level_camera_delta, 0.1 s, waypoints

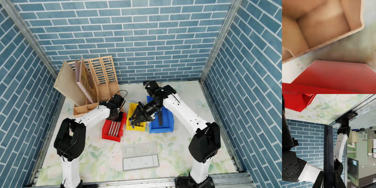R -54 628 321, -81 45 -37, 43 1 -90, 14. L -187 849 458, -7 95 29, 98 12 -17, 16. Camera 888, -2 79 62, 100 2 0

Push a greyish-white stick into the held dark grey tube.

R500499500500499499486 L498508496500502500499
